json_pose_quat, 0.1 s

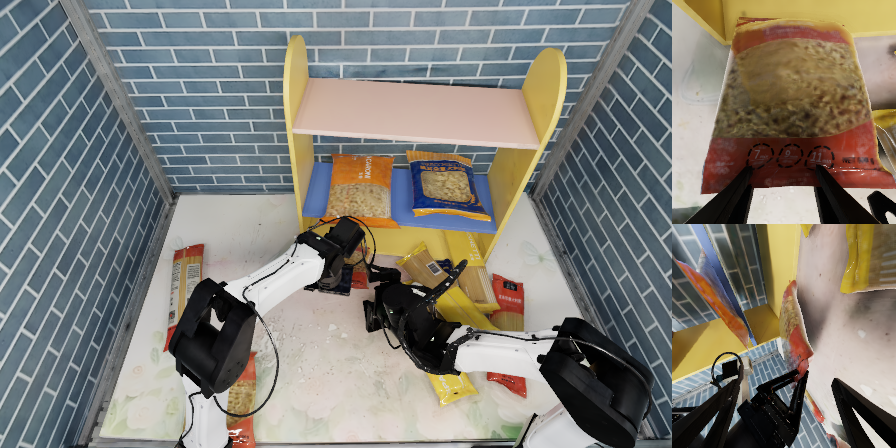R 335 -17 125, 83 38 -40, -45 5 -89, 91. L 365 72 88, 33 -2 -94, -16 -99 -4, 56. Camera -114 59 882, 64 0 -77, -1 -100 -1
{"right": {"position": [0.335, -0.017, 0.125], "rotation": [0.491, -0.648, 0.531, -0.239], "gripper": 0.091}, "left": {"position": [0.365, 0.072, 0.088], "rotation": [0.005, -0.982, 0.082, -0.168], "gripper": 0.056}}

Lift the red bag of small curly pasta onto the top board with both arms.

{"right": {"position": [0.336, -0.014, 0.108], "rotation": [0.489, -0.646, 0.533, -0.243], "gripper": 0.092}, "left": {"position": [0.392, 0.066, 0.110], "rotation": [-0.009, -0.980, 0.066, -0.189]}}
